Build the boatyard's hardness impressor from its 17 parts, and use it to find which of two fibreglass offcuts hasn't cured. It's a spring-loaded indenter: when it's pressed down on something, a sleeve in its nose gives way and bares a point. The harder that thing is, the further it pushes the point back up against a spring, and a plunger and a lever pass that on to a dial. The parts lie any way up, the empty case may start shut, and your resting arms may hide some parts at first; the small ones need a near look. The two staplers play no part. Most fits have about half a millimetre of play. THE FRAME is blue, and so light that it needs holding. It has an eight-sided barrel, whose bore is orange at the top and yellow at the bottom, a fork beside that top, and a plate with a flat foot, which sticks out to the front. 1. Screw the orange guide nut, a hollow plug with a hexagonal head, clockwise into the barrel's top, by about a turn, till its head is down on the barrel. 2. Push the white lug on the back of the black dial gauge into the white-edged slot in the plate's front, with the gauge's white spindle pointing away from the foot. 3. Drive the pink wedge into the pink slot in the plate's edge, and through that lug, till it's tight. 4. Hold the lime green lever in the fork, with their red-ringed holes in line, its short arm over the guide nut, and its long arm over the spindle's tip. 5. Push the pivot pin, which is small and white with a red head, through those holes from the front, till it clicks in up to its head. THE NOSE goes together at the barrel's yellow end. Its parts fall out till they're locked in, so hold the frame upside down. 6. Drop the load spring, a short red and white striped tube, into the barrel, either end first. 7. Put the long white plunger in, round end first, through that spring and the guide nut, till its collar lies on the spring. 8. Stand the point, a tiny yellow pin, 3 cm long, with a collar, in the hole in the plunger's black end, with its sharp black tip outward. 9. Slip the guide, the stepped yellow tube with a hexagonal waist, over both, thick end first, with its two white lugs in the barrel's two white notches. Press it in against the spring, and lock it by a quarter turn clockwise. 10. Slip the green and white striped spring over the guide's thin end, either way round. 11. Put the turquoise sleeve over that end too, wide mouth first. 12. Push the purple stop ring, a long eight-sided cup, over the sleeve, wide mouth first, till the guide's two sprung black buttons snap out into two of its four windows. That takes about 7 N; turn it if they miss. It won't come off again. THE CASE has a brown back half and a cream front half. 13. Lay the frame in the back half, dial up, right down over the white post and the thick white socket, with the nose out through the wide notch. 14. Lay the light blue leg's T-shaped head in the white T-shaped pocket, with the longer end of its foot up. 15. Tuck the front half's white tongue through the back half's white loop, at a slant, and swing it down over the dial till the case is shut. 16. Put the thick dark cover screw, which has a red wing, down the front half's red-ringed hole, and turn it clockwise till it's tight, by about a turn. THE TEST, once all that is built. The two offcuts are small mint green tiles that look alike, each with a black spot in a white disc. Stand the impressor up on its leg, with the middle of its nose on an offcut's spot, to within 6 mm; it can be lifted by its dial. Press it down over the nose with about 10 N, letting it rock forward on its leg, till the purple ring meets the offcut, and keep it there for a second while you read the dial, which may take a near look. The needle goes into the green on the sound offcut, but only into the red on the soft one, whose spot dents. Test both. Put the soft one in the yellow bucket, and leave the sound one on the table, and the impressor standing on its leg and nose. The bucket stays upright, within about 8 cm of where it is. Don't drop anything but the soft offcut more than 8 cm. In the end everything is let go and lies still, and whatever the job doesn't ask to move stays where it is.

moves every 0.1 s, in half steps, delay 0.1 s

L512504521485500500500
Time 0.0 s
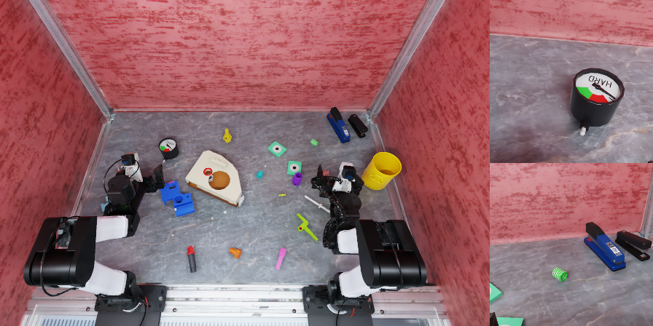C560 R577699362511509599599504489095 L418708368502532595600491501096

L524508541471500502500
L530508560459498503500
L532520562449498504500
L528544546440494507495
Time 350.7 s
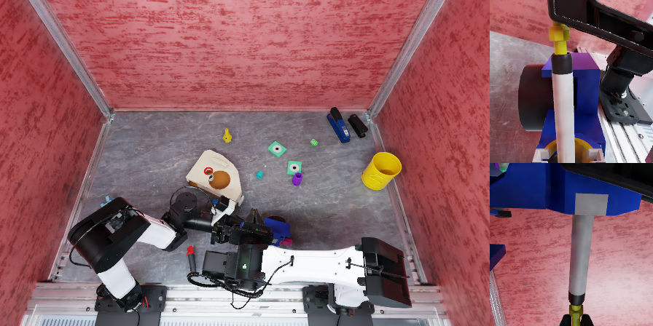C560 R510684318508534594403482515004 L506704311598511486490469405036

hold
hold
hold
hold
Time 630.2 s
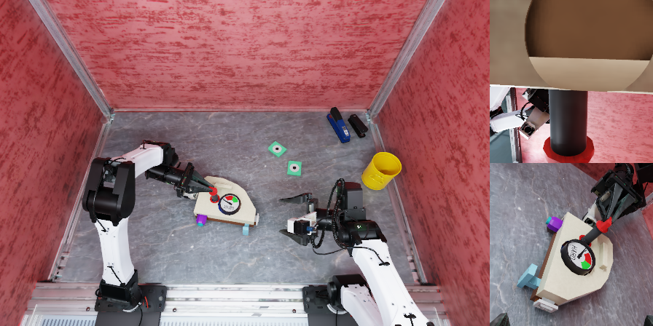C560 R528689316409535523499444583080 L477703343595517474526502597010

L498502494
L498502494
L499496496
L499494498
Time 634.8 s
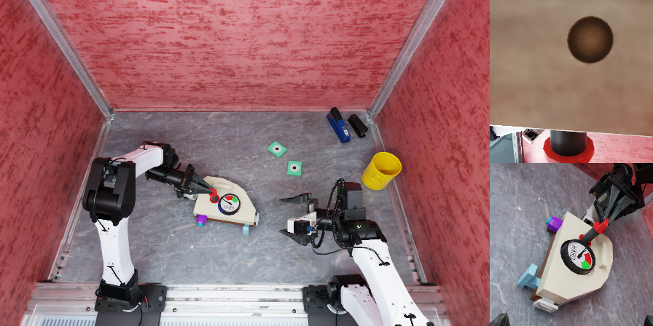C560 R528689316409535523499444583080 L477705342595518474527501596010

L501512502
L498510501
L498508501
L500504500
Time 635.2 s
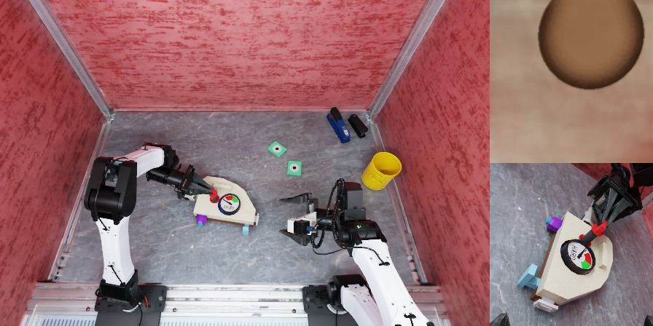C560 R528689316409535523499444583080 L477707343595518474526502596010

hold
hold
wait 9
L500498500500500500514
L500498500500500500513
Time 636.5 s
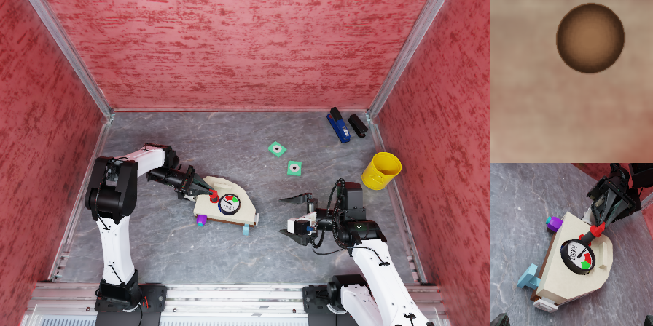C560 R528689316409535523499444583080 L477708343595518474526502596010

L500496500500500500511
L500494500
L501494502
L501494502
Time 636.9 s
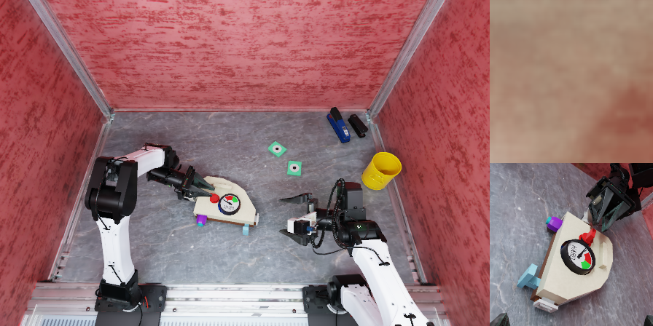C560 R528689316409535523499444583080 L477708342594519473527502596021

L501494502
L501494502
L501494502
L501496502
L501496502
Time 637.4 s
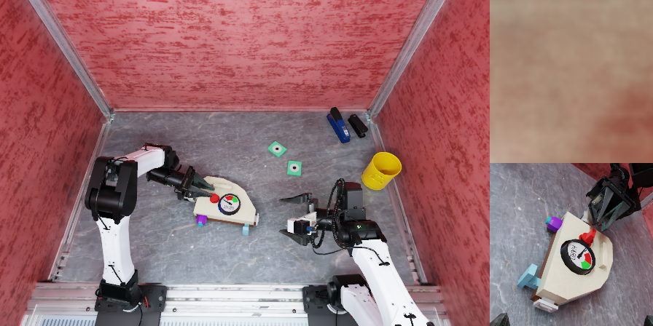C560 R528689316409535523499444583080 L477708342594519473527503596021

L501496504
L501496504
L501496504
L501496502
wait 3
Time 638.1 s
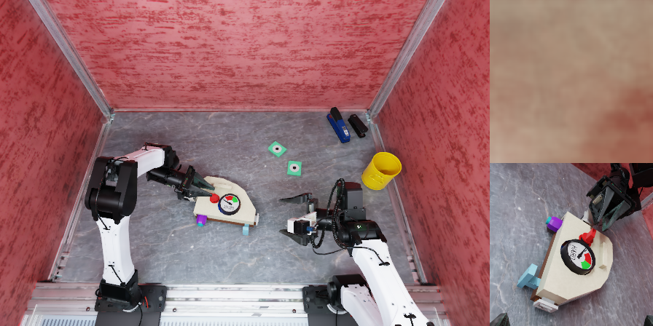C560 R528689316409535523499444583080 L477707342595518473527502596021

L485496504
L469492509
L470490504505508509500
L474500495505516517500
L489510482506524529500
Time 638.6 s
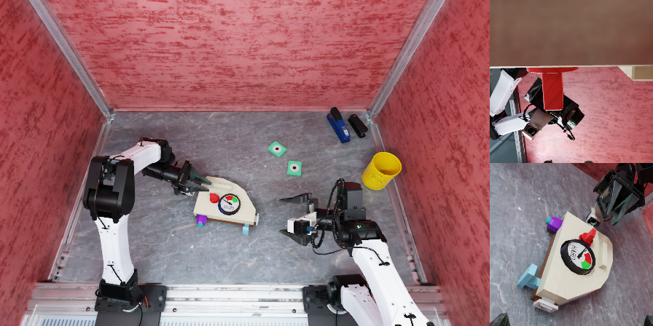C560 R528689316409535523499444583080 L475703345595519474527496596021

L496512478510530537500
L497514476514530542500
L500508477517530545500
L496504478516524549500
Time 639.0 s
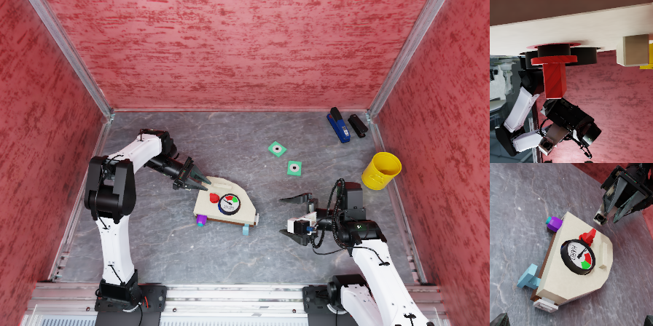C560 R528689316409535523499444583080 L475702344588533466539492592021

L493504483517520553500
L492512486516514556500
L491518490516510558500
L491522496519504559500
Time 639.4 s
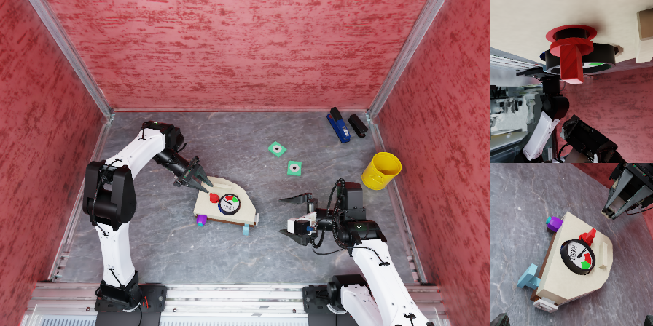C560 R528689316409535523499444583080 L476700341574554460550494586021

L491522505521500559500
L491518513525494557505
L490514522529488556505
L489510528532484555500
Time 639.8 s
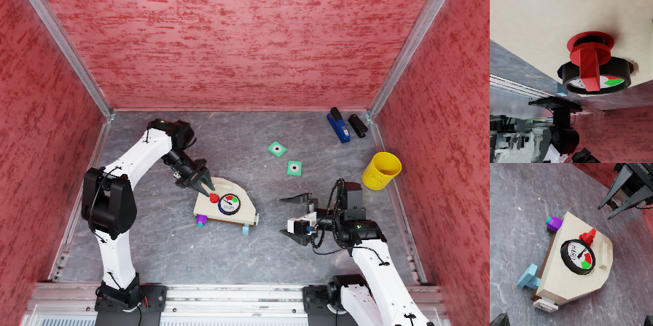C560 R528689316409535523499444583080 L477701338558573463554501584024

L490506532534480553500
L491506534532478553500
L489508534530476554500
L489508534529474556500
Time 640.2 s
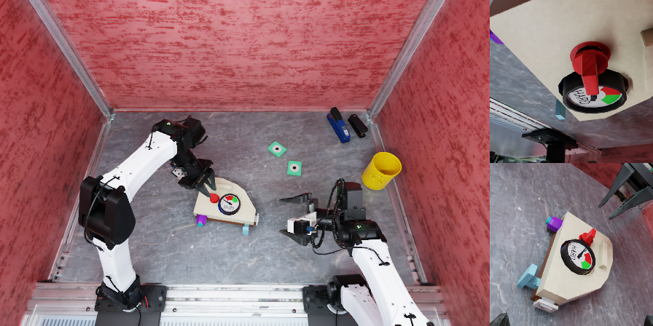C560 R528689316409535523499444583080 L477700338540588474550503587025

L487506533529472556500
L486502531530472554500
L485502527528470554500
L480514526523474545500
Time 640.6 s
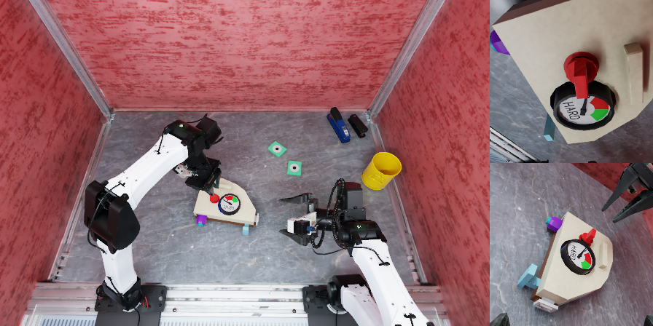C560 R528689316409535523499444583080 L479699339522597486542503591025

L480524526520478534500
L480536526516482527500
L482540526513486523500
L489540526514488521500
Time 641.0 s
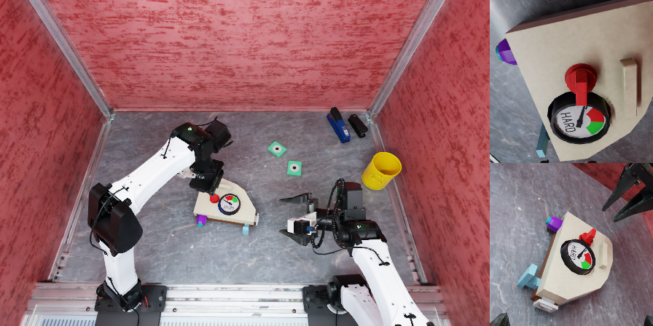C560 R528689316409535523499444583080 L478699340510599494535502594025

L493538525513490517500
L494536523513492515500
L494530523510494512500
L493526525510494512500
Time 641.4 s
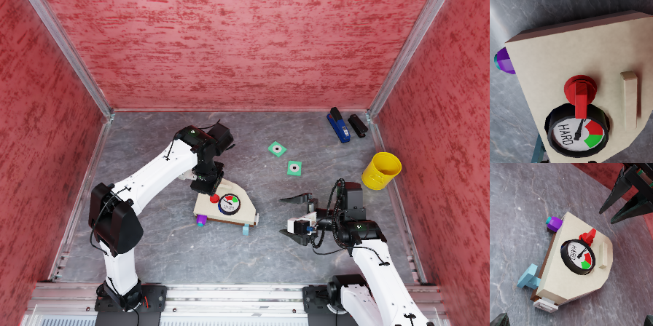C560 R528689316409535523499444583080 L478701340505600496533502595025

L494524523509494510500
L494524523509496510500
L496524522509496510500
L495522518507496509500
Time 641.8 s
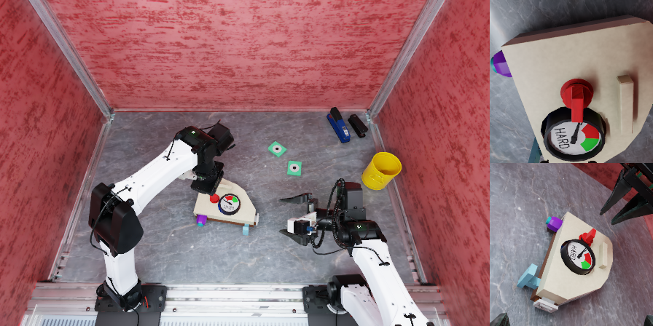C560 R528689316409535523499444583080 L477701341504600498531500595025

L497518511504498505500
L498512507
L499504502
hold
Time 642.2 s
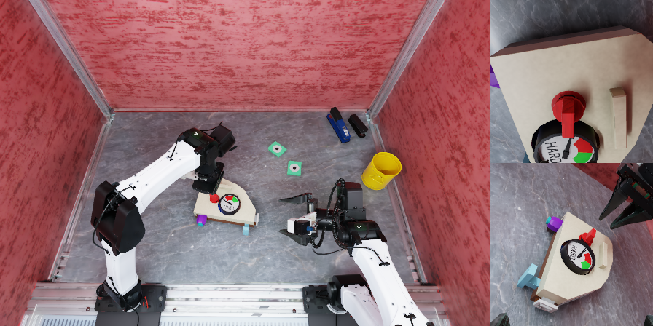C560 R528689316409535523499444583080 L477704343501600501530499595025

hold
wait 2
L496520499
L494536500
L496538501
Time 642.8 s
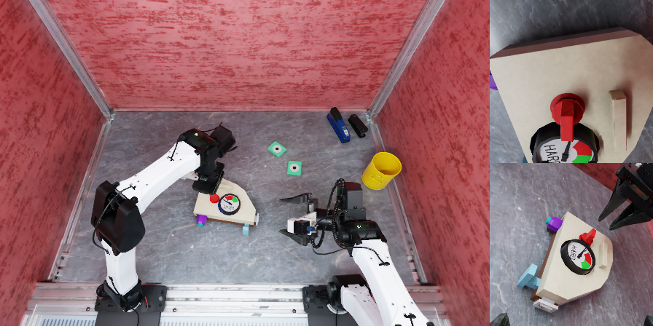C560 R528689316409535523499444583080 L476706342500600500530500595025

L504530505
L507522510505502495500
L507522509503502495500
L505518509
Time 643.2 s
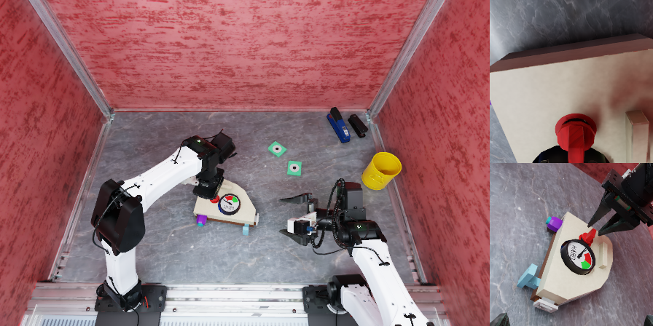C560 R528689316409535523499444583080 L476712342500600499530501595025

L504514507
L504514505
L504516505
L504518505
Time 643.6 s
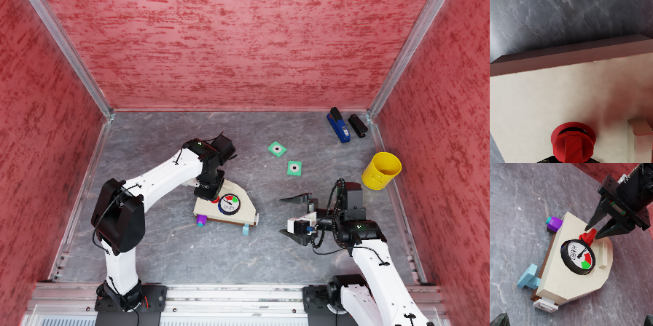C560 R528689316409535523499444583080 L476714342500600500530500595025

L503514503
L503510503
L503504503
L501502504
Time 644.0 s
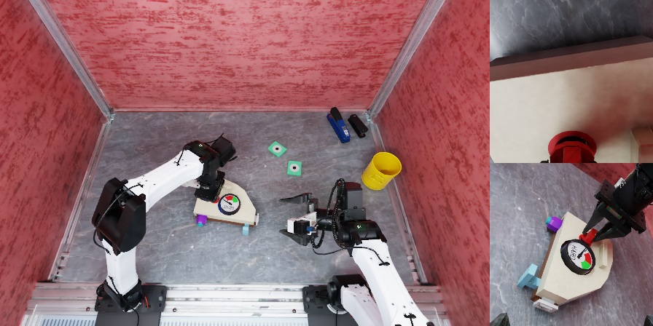C560 R528689316409535523499444583080 L476716342500600500530500595025

hold
hold
hold
L500500500499502498475
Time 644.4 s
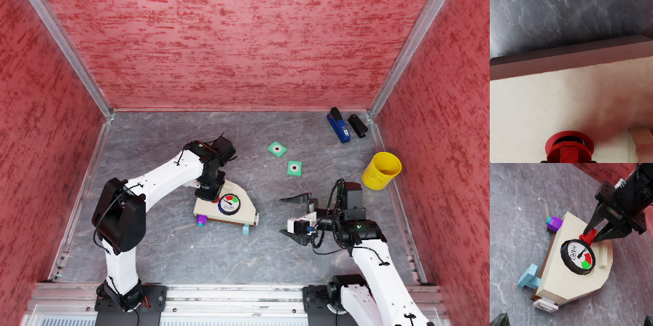C560 R528689316409535523499444583080 L476717343501600501531499595025

L500500500499502498475
L502500499499502498491
L502500499500500500492
L502500499500500500492
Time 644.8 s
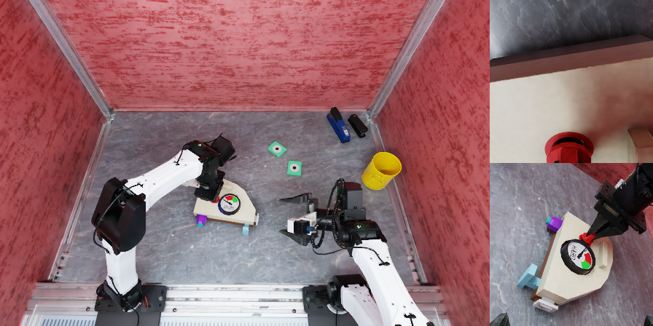C560 R528689316409535523499444583080 L476717343501600500531499595009

L502500499500500500492
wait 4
L502506499500512500492
L502512499500522500492
L502512499502564499492
L500510500502602501492
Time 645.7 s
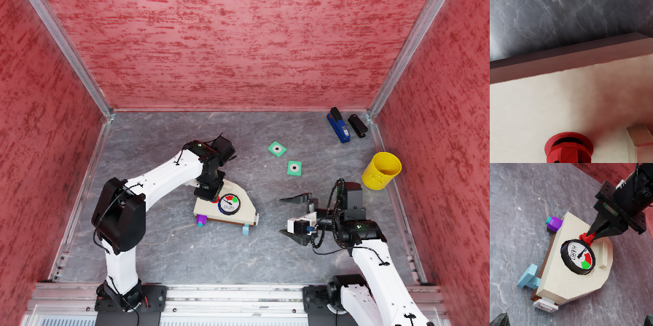C560 R528689316409535523499444583080 L476717343501600500537499593010

L499510498502630501492
L501510498502644501492
L501510498502652501492
L499510498502654501492
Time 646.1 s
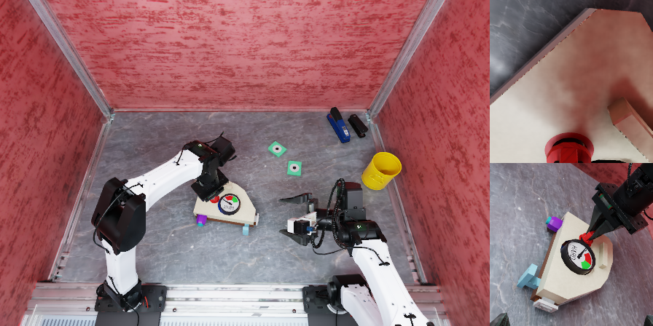C560 R528689316409535523499444583080 L476717343502600501582498558010

L499508498502656501492
L499508498503658503492
L499508496503658503492
L499508496503658503492
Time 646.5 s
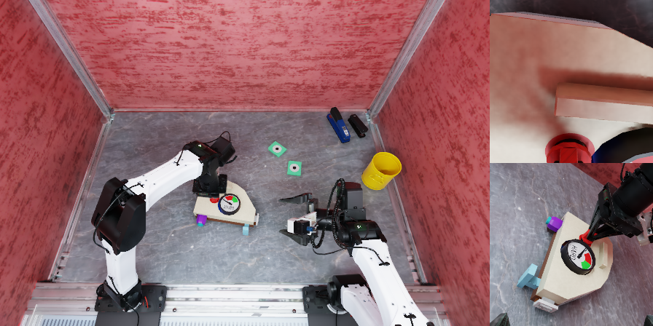C560 R528689316409535523499444583080 L477717343503600501599498487010

L498506499503658503492
L496506499503658503492
L496506499505658503492
L498506499505660503492
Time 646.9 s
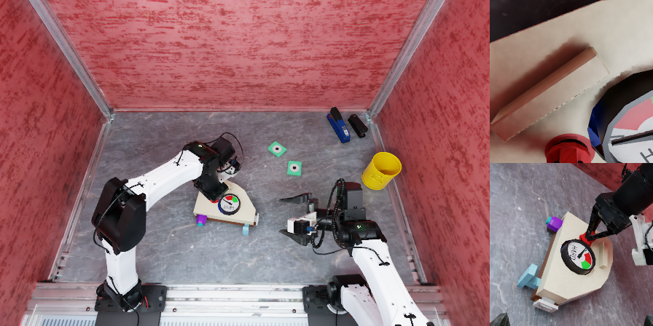C560 R528689316409535523499444583080 L477717343503600500564498423010

L498504499505660503492
L498504499505660503492
L498504499505658503492
L496502499505658503492
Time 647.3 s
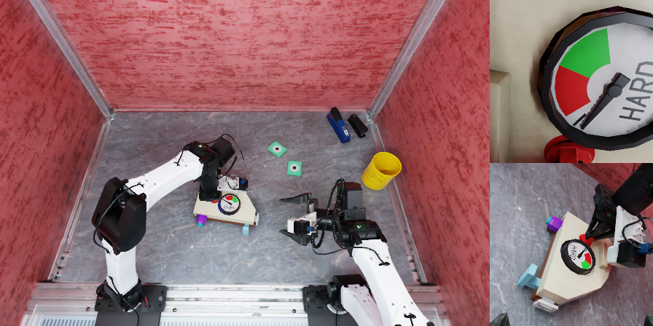C560 R528689316409535523499444583080 L478718343503600500494500400010

L496502501505658505492
L496502501507658504492
L496500501505616503492
L496500501503572503492
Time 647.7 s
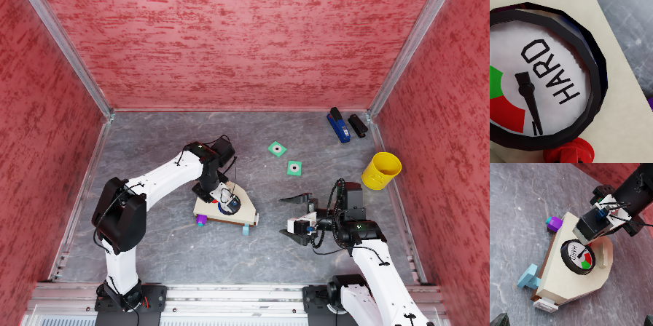C560 R528689316409535523499444583080 L477718342503600499429501430010

L497500503502538501492
L496500501502520501492
L497500503502510501492
L497500503502506501492
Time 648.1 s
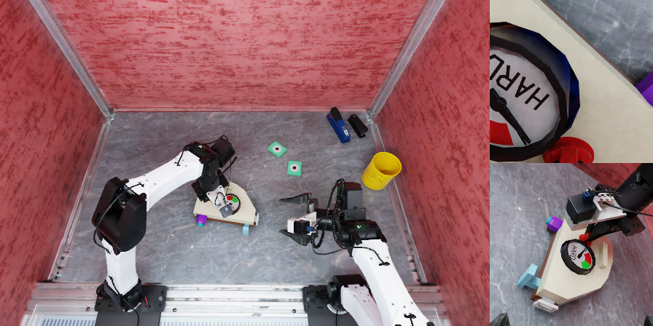C560 R528689316409535523499444583080 L477718342503600499415502447010

hold
hold
hold
hold
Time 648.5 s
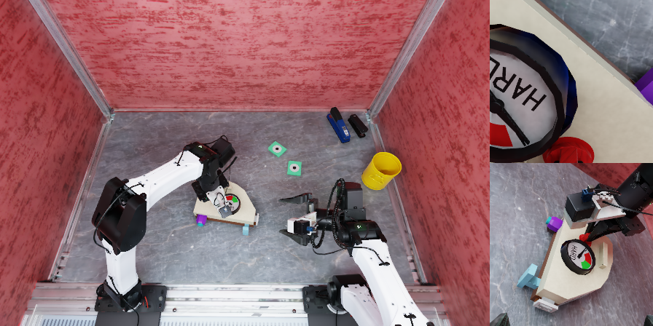C560 R528689316409535523499444583080 L477718342503600499414502449010

L498500501501498502527
L498500501501498502527
L498498501500498500521
L504496499
L504496499
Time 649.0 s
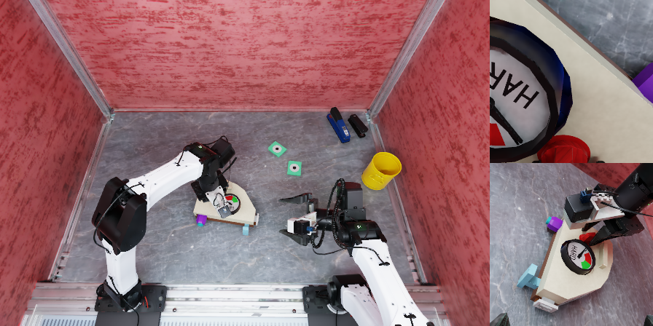C560 R528689316409535523499444583080 L476719343501600500414501449035

L504496499
L504482499
L504468499
L504468499499454498500
L504474499499408496500
L503482495497372497500
L501484496497354497500
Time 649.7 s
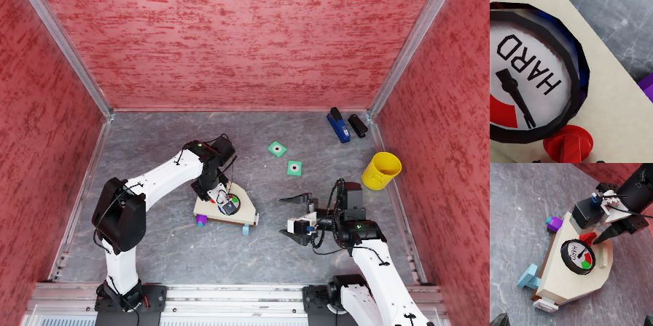C560 R528689316409535523499444583080 L477717343501600500427501431035

L503484497497344497500
L503484497497340497500
L504484499497336497500
L506484500499336496500
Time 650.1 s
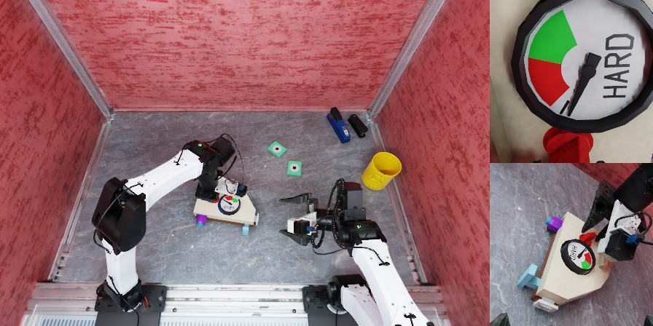C560 R528689316409535523499444583080 L476717343500600500491500400035

L507484502499334496500
L509484502501334496500
L509484504501334496500
L509484504501334496500
